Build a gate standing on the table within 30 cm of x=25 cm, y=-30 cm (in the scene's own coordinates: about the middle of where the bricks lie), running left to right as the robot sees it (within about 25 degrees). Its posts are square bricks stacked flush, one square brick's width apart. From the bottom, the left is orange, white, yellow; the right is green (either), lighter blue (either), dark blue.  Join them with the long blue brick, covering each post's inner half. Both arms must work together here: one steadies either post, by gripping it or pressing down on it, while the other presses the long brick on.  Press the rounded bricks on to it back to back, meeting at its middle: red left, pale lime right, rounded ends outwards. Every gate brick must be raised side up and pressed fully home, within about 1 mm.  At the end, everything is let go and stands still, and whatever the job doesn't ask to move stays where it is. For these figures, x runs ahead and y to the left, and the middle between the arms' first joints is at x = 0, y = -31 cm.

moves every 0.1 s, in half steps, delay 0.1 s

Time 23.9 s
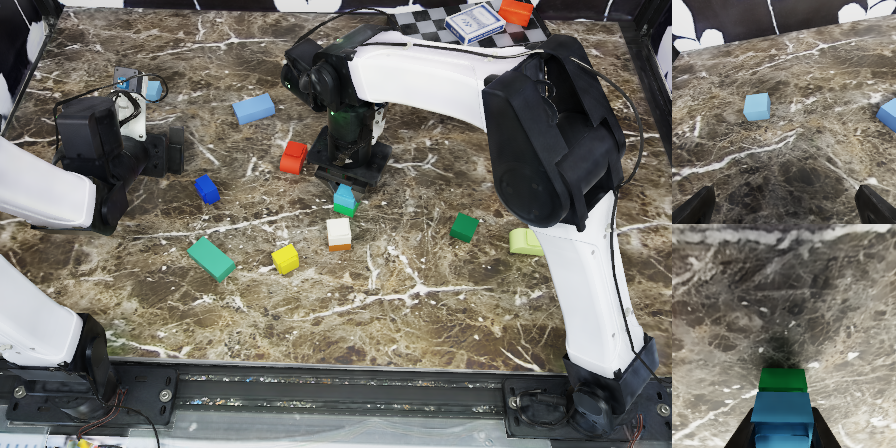C559 R505664363500600499592499460031 L429654388501545589598515491093

R520552480487500487490
R525560473483500485506
R530570470482500483500
R530570470482500483500
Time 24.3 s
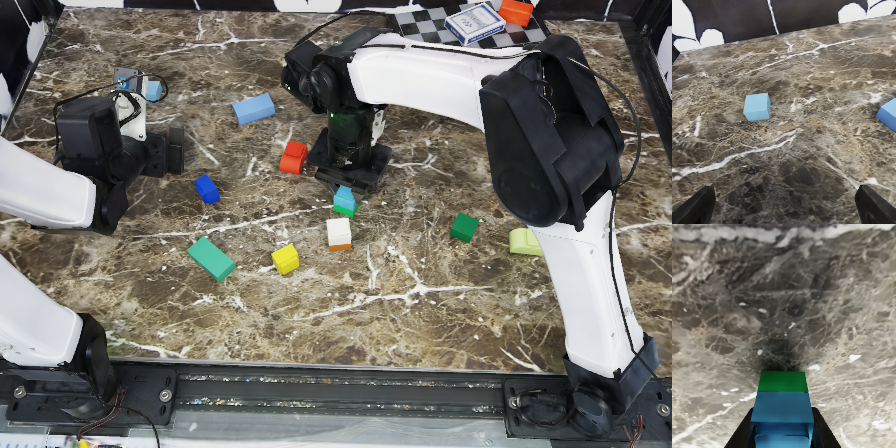C559 R505664363500600498592499460031 L429654388501545589598515491093

R529570468482500483500
R529570468482500483500
R529570468482500483500
R529570468482500483500
R530570470482500483500
R530570470482500483500
R529570468482500483500
R514540482490500490500
R501508494499500498500
R509474488495500496490
R518438481491500492490
R512402489495500496490
R498374501501500502490
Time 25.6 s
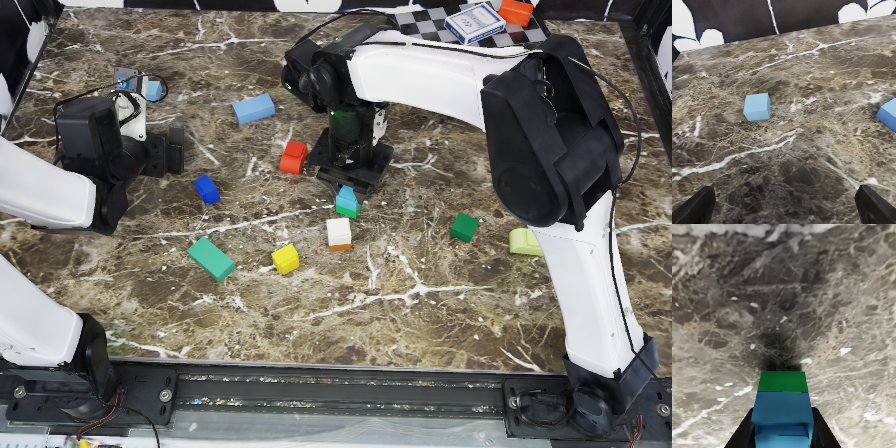C559 R506661362502600496592497460031 L429654388501545589598515491093

R504388495504484505490
R517410482502466503490
R540446454505436504490
R551460441510414507490
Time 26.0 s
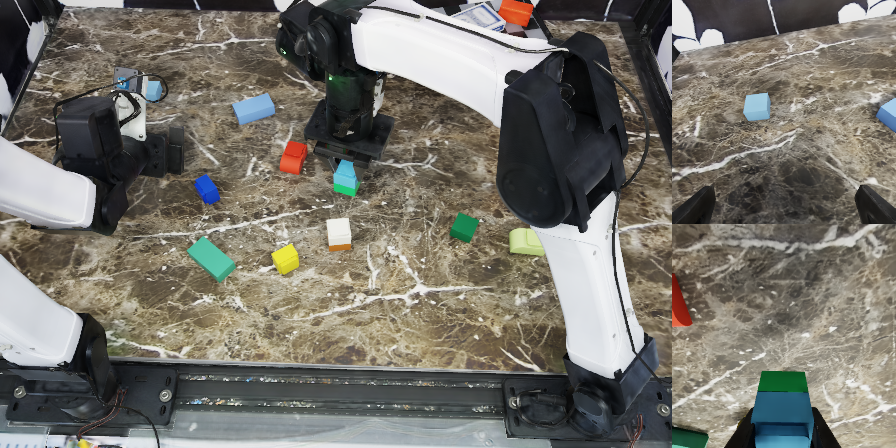C559 R506650363501600497595498468031 L429654388501545589598515491093

R555494438510422507490
R542518456513436510490
R518530481513458510490
R503528498512474509490
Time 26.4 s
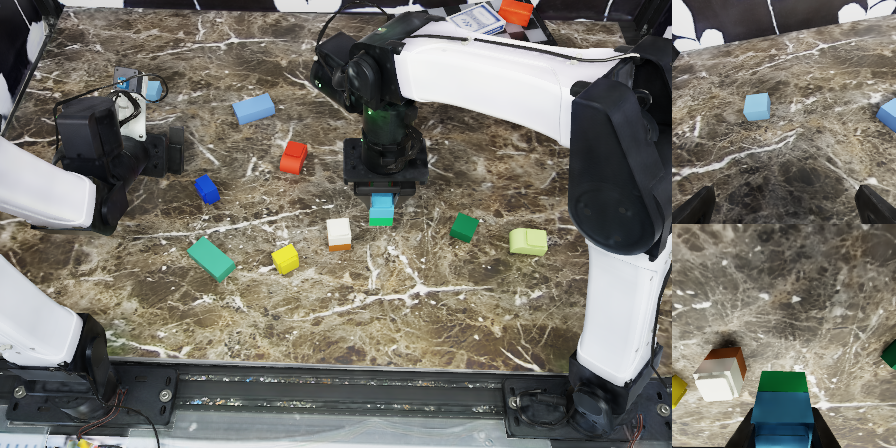C559 R517653350503600495600497501031 L429654388501545589598515491093

R488522514513486510490
R485524519513492510490
R490524513510496507490
R494522509508498504490
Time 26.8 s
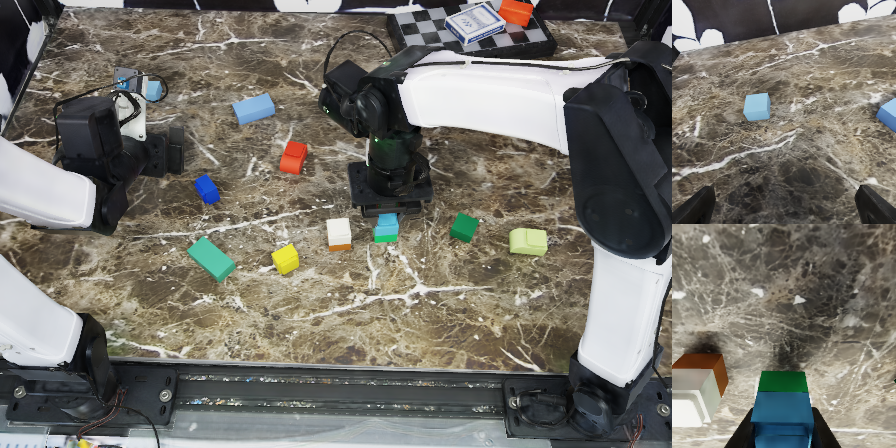C559 R518660349501600496600499509031 L429654388501545589598515491093

R496516508505498504490
R498512507
R496508505
R498506504503500500490
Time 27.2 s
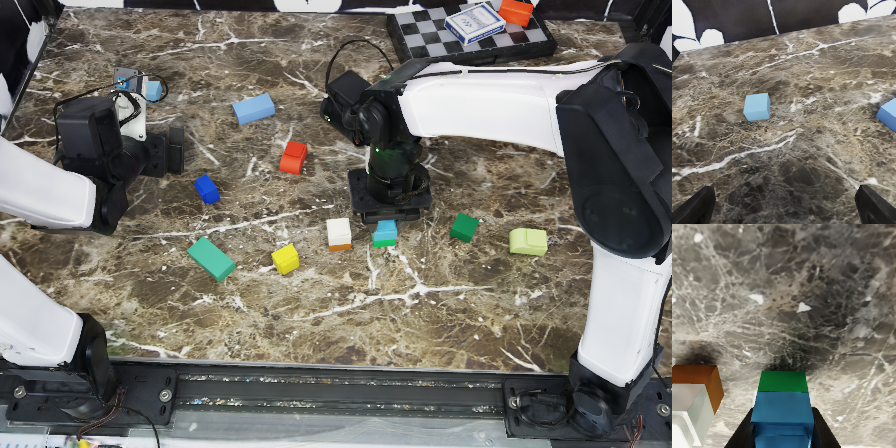C559 R518663349500600498600500510031 L429654388501545589598515491093

R498502504
R498500504
R498500504
R498500504
R498500504
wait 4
R500498503502500499520 L505506494495506506462
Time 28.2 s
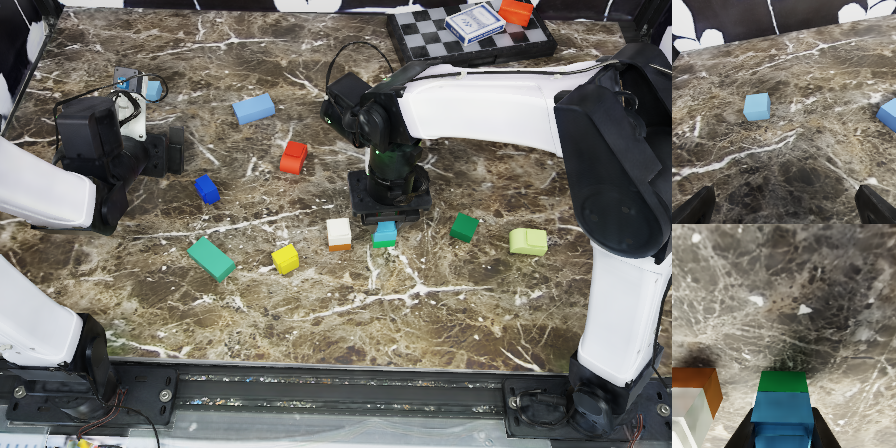C559 R518664349500600498600500510031 L429654388501545589598515491093

R501498502502500499520 L509510486490512513462
R501498502502500499515 L527516457478534537479
R500496497 L543518432466554558500
R506476491496500498500 L565506410461576575500
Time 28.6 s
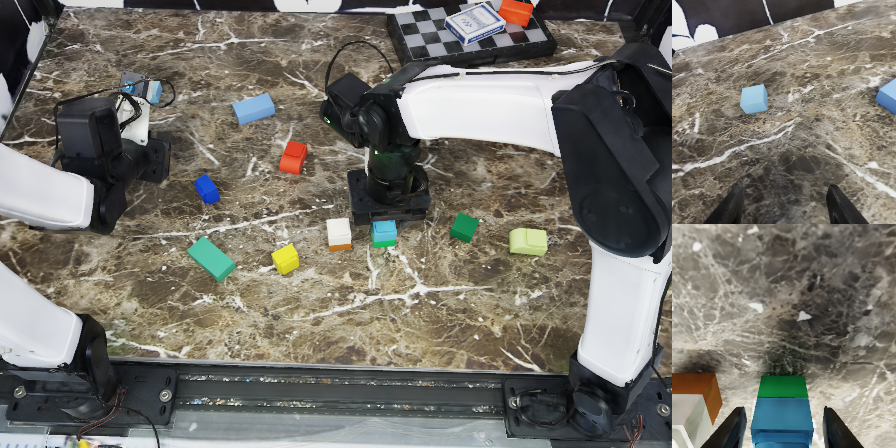C559 R517664350500600499600500510050 L430655386502550587596524484055

R511456484494500495500 L580508394456590584500
R504432492496500501500 L577504393455594590500
R492412503500500510500 L571500395458592593500
R475416529502508542500 L561506395459588594500
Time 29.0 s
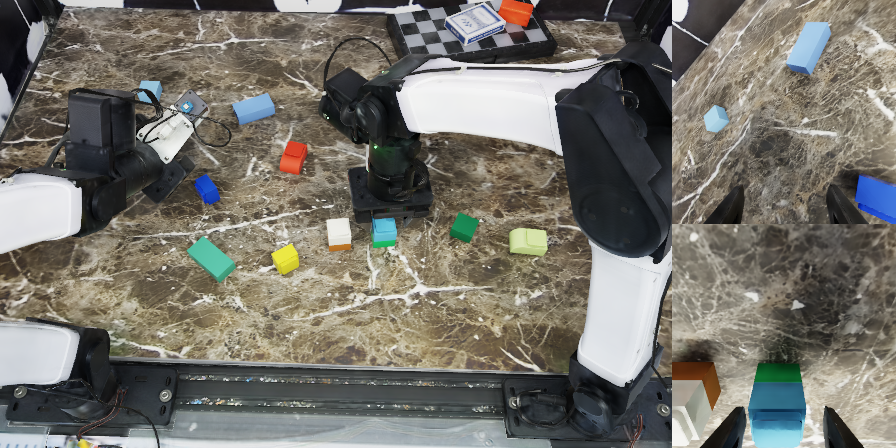C559 R518661349502600497599498510050 L443650374514564576565552444055

R461422548499514571500 L556508395460586596500
R470424583497526605500 L550508397461584598500
R479424607499532627500 L548506401464584598500
R490424616499536634500 L544512403464584598500
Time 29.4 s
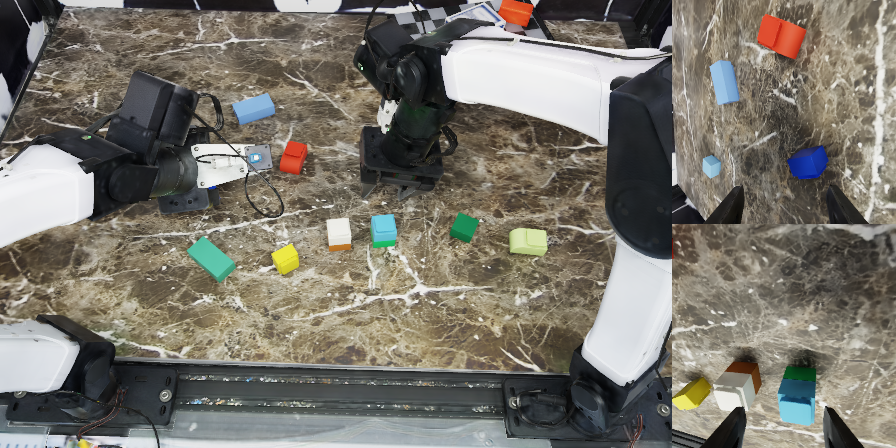C559 R517653358472596498596528496050 L458647361515580558506558419055

R491414620502538637500 L540516401464582598500
R493420609505536622500 L541518406466582597500
R500434596504534608500 L544516409469582594500
R496458558501518574500 L546522422475574582500
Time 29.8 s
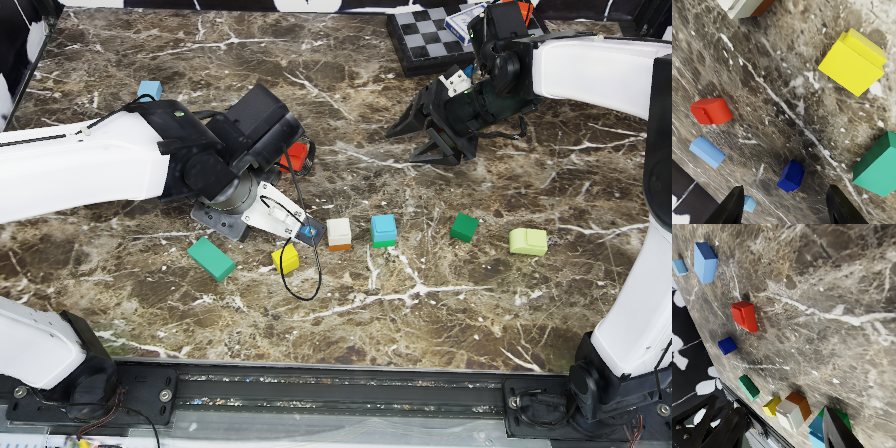C559 R524648376427567512562573470050 L473649348500591541446535423055

R496474531500508550500 L547526434481564570500
R491470514505500529500 L522524453486544551500
R489468506507496520500 L501522469489526538500
R492474503507496515500 L481512482492512526500
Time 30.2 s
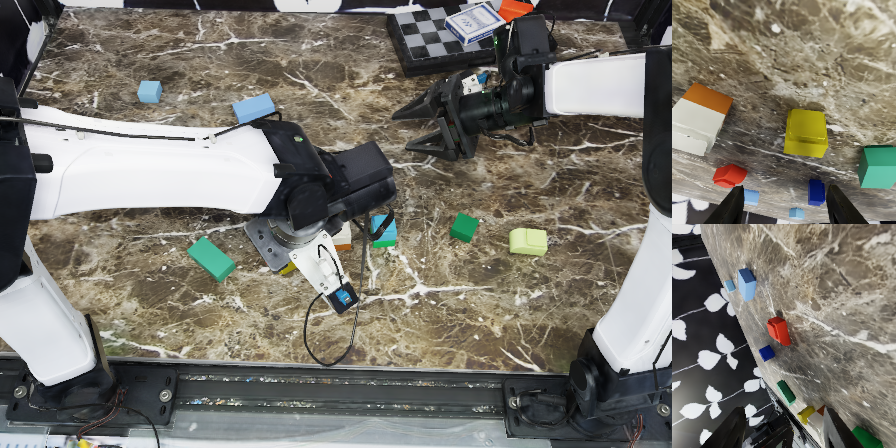C559 R525648382416551518542583464050 L486654338486592536417509445055

R493478500505496514500 L478508491495506519500
R494480499506496511500 L481502495497504512500
R496482498504494509500 L481500495497502512500
R496484498504496509500 L482500493497502512500
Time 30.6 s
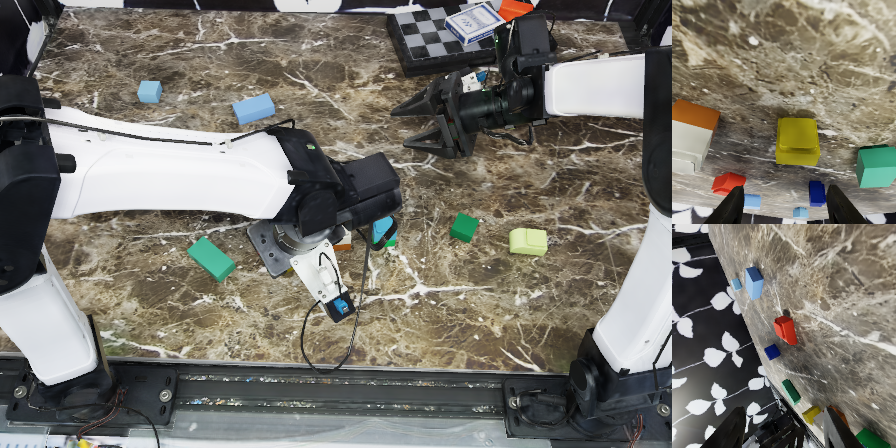C559 R524647382414548518540585465050 L485656338483592536415504447055

R497488500505496506500 L482500493496502511500
R498490501 L482500493496502511500
R501494502 L482500493496500511500
L484500495497500510500
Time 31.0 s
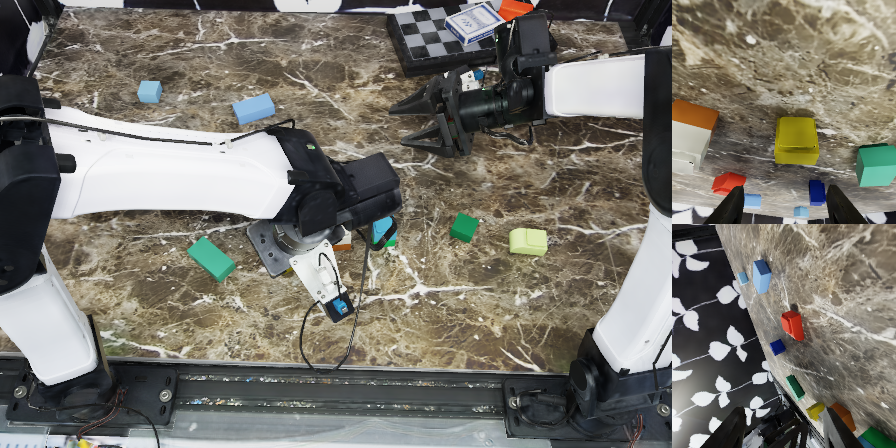C559 R523645381412545517537586467050 L485656338482592535415503448055

L489498496498500507500
L493498498
hold
hold
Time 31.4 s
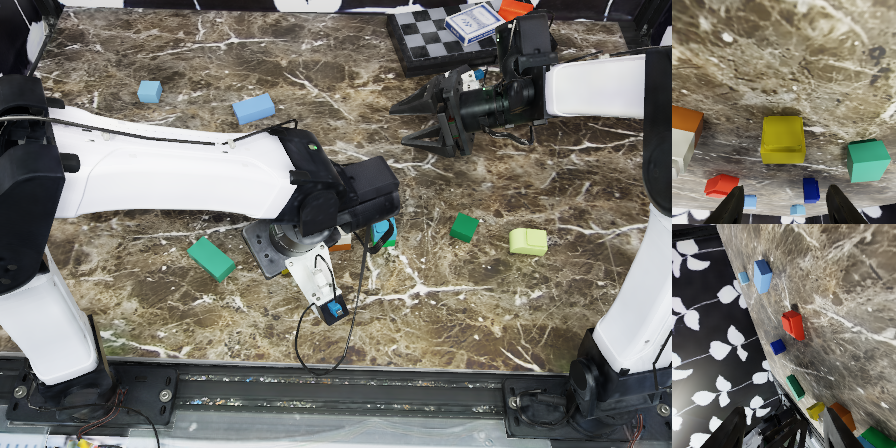C559 R523645381412544517537587467050 L483656337478591534415499448055

hold
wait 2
L510518503502500496500
L516536505504500492500
L514554505504500495500
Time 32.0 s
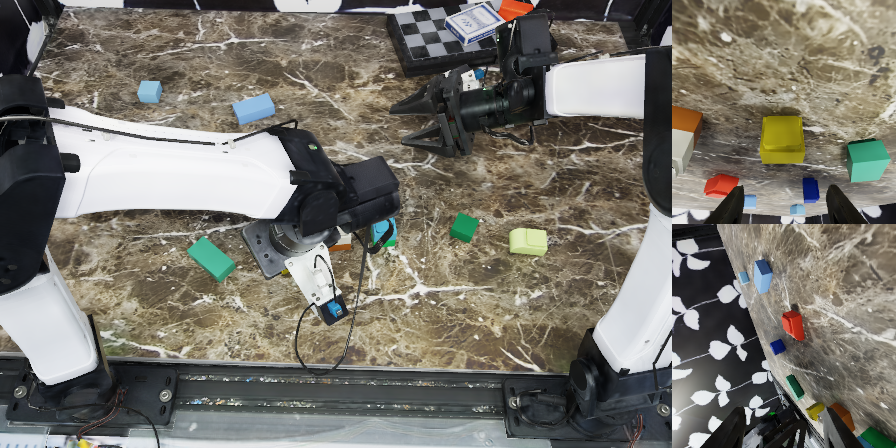C559 R523645381412544517537587468050 L483656337479591534415500448055

L506566501
L499558498500500500500
L496546495498500501500
L498528497
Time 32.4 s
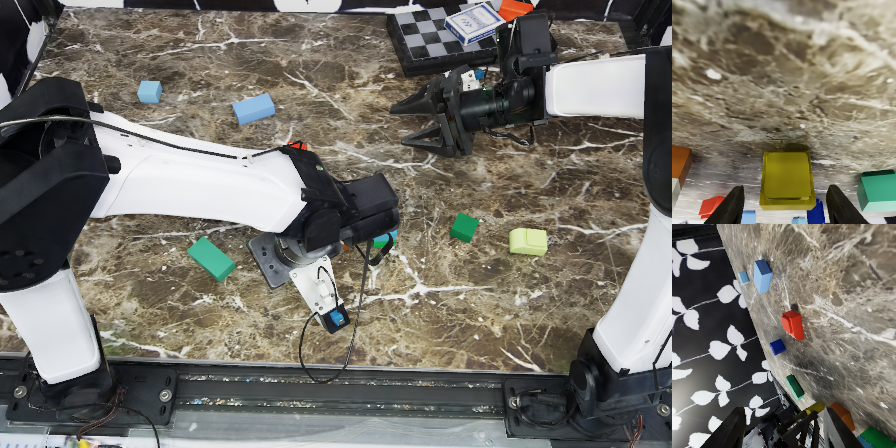C559 R523645381412544517537587467050 L483664337478591535415500448055

L498520497
L498514497
L495514496
L494514495
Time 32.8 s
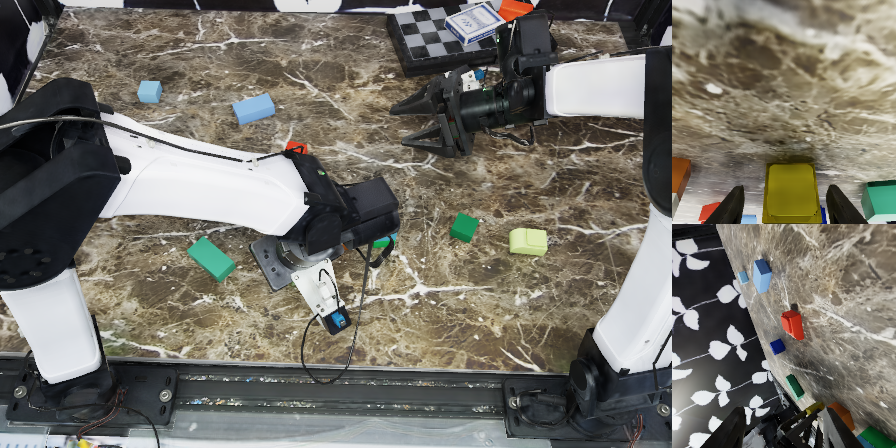C559 R523645381412544517538587467050 L484665338479591535415500448055

L494514495
L495510496
L498506497
hold
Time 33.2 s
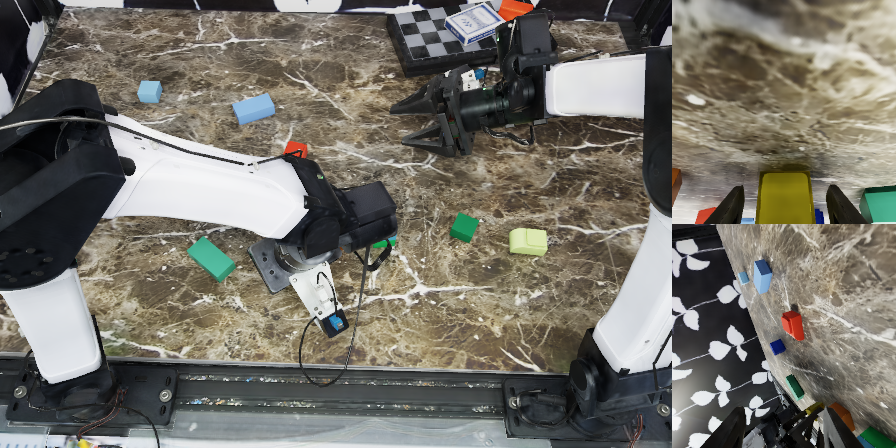C559 R523645382412545517538587467050 L483667337478591534415499448055

hold
hold
hold
hold
L500500500500500500460
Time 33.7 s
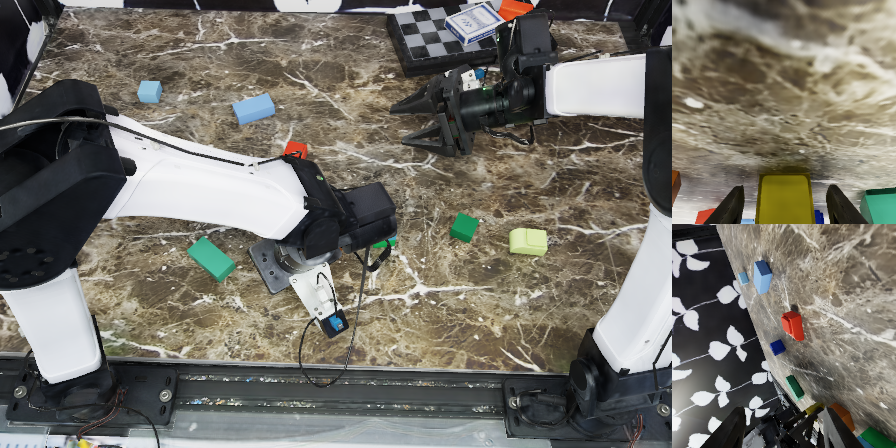C559 R523645382412545517538587467050 L483667337478591535415500448055

L500500500500500500460
L500500500500500500464
L500500500500500500470
L500500500500500500470
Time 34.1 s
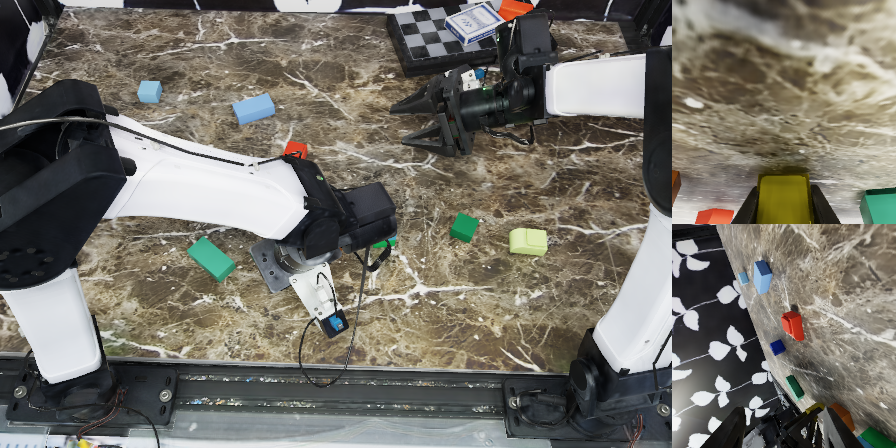C559 R523645382412545517538587467050 L483667337478591535415500448031

L500500500500500500470
L499488498
L495478496498500501490
L506466491487494487490
L519452485478486471490
L549440495465470434490
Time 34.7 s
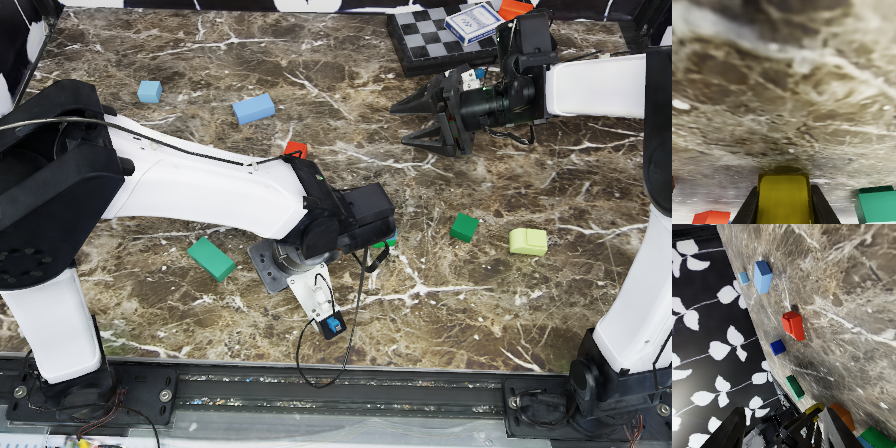C559 R523645382412545517538587467050 L483666336479592531415498447031

L570434509457454404490
L574432521449444388490
L577432522446442380490
L574430521445442378490
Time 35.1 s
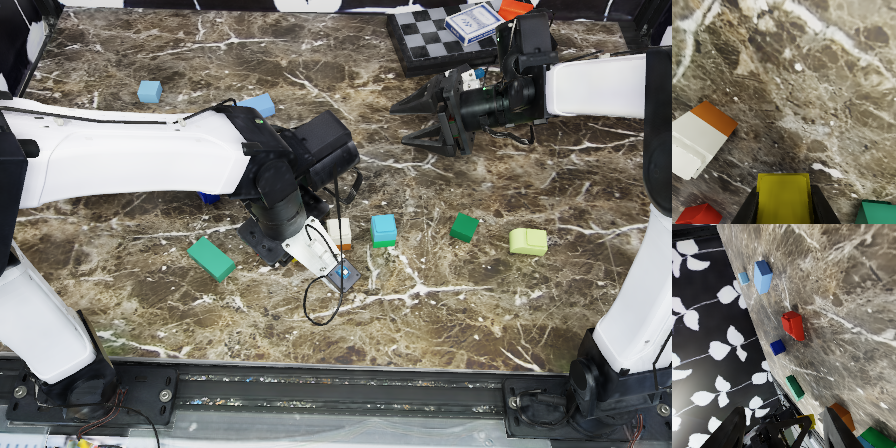C559 R523645382412545517538587467050 L487659339513598512434517427031

L575420526447442374490
L574408534452444371490
L571396544456444370490
L560404542463450380490
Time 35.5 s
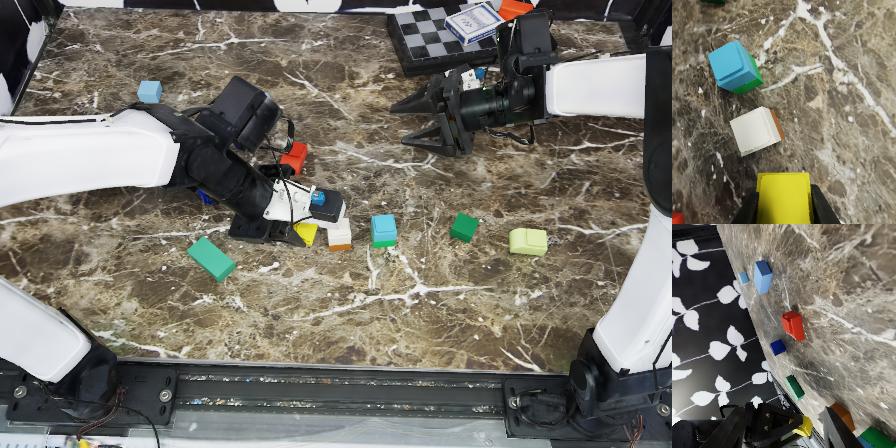C559 R523645382412545517538587467050 L490655343560580501477519404031

L547414542470454392490
L535442529482470421490
L525466519492484446490
L521476517500494467490
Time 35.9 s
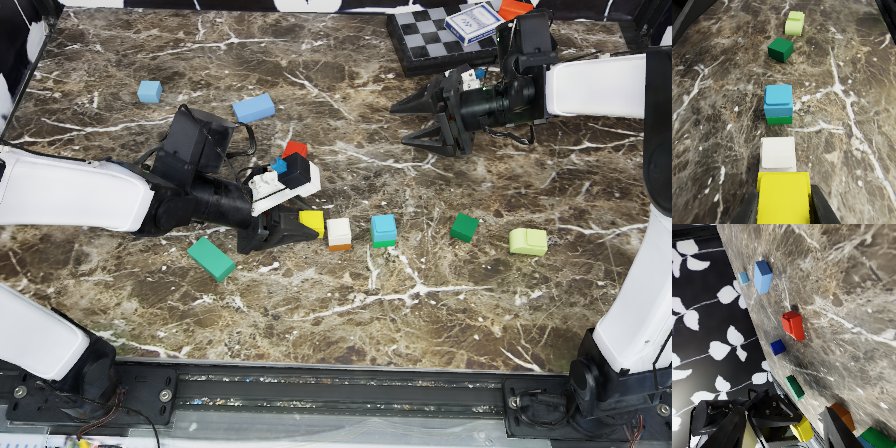C559 R523645382412545517538587467050 L493654344585552508508502400031

L513484513501498479490
L511476514505500484490
L508474514507500487490
L507474512509500488490
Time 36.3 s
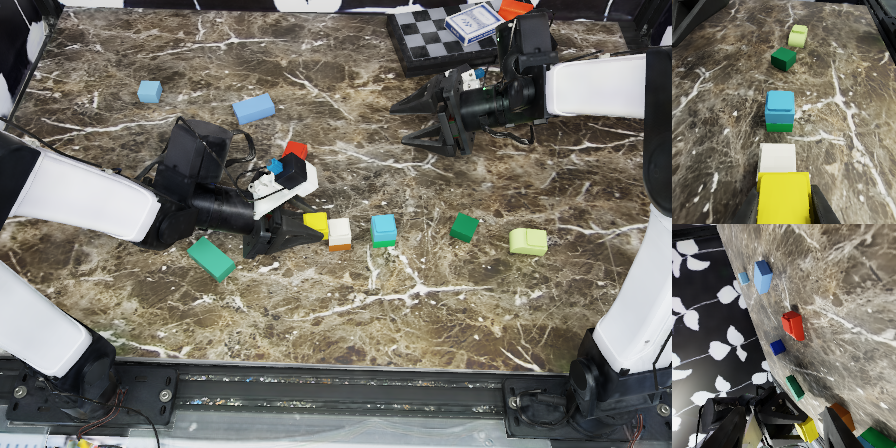C559 R523645382412545517538587467050 L494655345588546508511497401031

L506476511507500490490
L506476511507500490490
L506478511507500490490
L504480509507502492490
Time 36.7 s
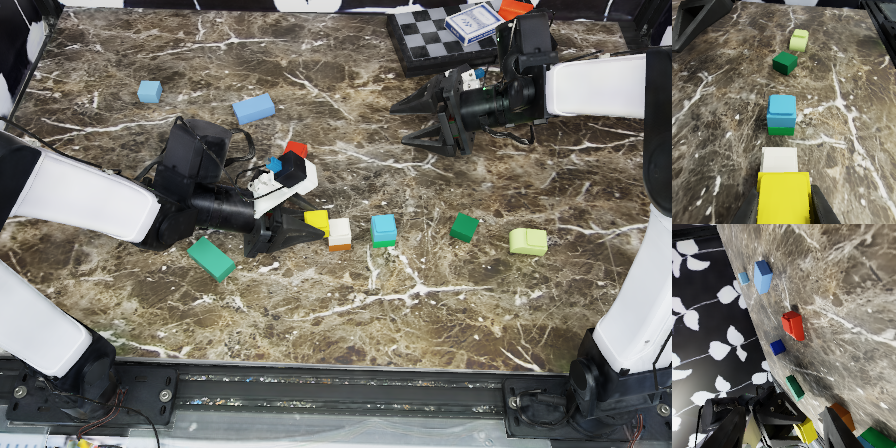C559 R523645382412545517538587467050 L495654345589544509511498401031

L502486506504502495490
L502492503
L502494503
L502494503
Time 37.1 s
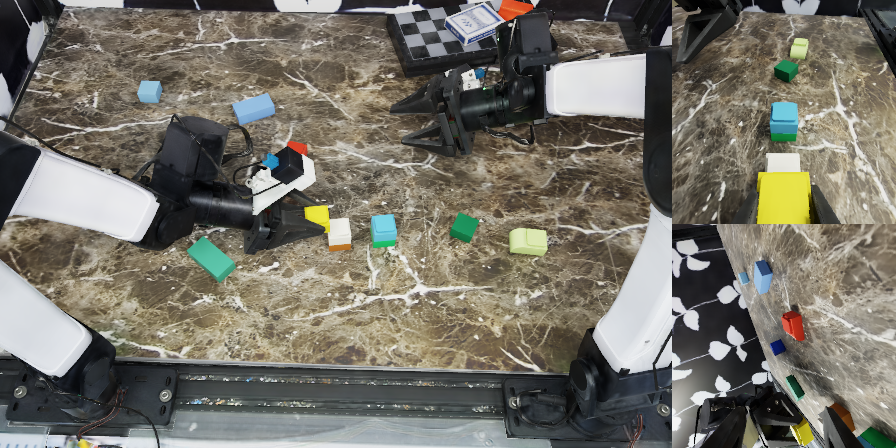C559 R523645382412545517538587467050 L495653346590542509510499401031

L501496504
L501496504
L501496504
L502496503
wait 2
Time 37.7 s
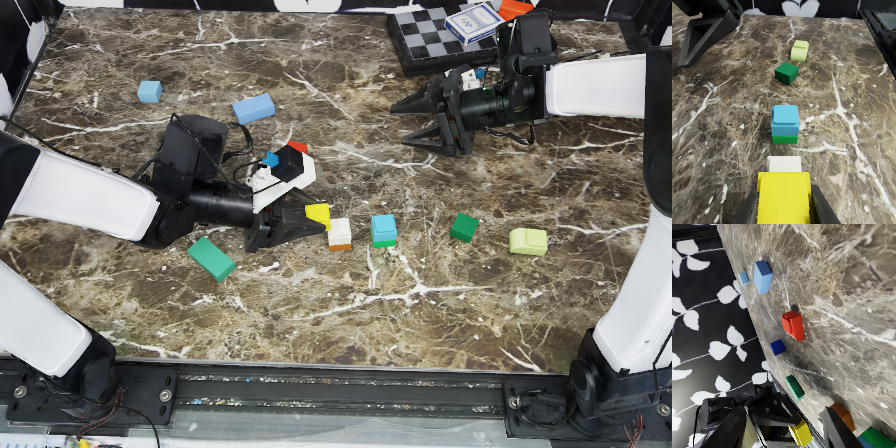C559 R523645382412545517538587467050 L495652346591541509510500401031

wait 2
L507502500
L516502501
L527502502
L534506505
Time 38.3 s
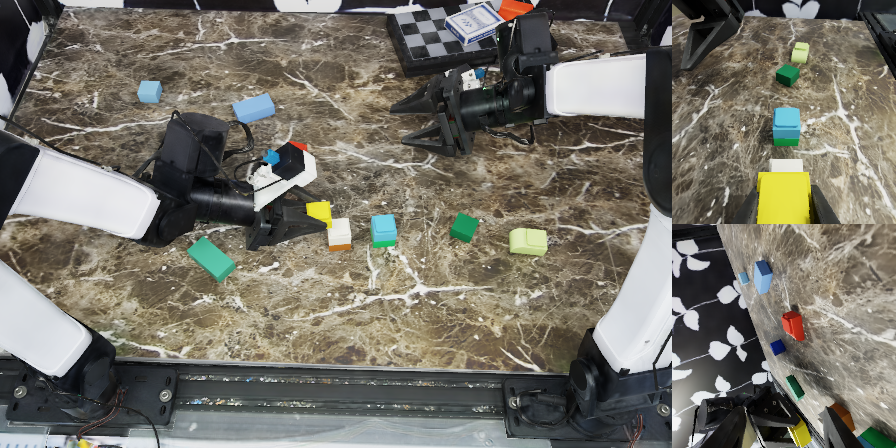C559 R523645382412545517538587467050 L496652346591541509510500400031

L532512506
L526512511
L518514511504494499490
L513512510504496499490
